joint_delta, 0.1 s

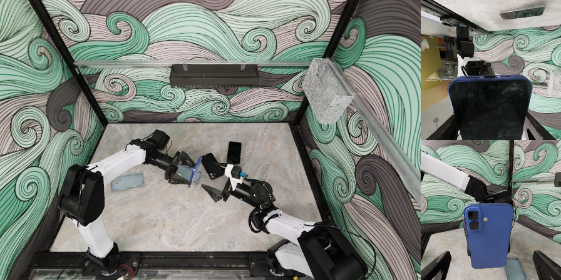R joints 29 70 15 67 -35 8, 239 -61 251, 42 89 17, 90 -43 -1, 93. L joints -23 105 78 -48 77 -106, 265 9 211, -33 -92 -22, 94 -34 0, 71. Camera -133 -63 885, 65 0 -76, 0 -100 0

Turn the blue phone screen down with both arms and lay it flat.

R501499500497501500500 L505494502494529495487
